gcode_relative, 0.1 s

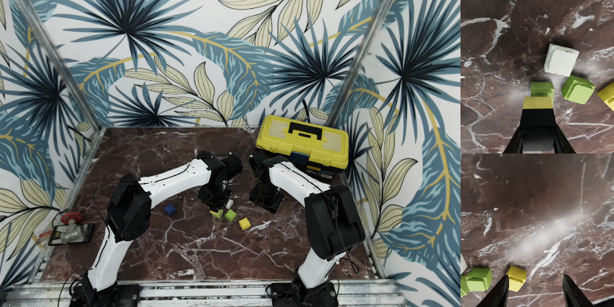R 268 -202 74, -2 -1 -100, -56 -83 2, 54. L 278 -26 74, -1 1 -100, -36 -93 -1, 31. Camera -125 -67 881, 62 -2 -78, -1 -100 1

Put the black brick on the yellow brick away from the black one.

T1 G91 G1 X0.0 Y0.0 Z0.0 A0.0 B0.0 C0.0 S55.5
T2 G91 G1 X-0.8 Y-2.8 Z-1.2 A0.0 B0.0 C0.0 S0.0
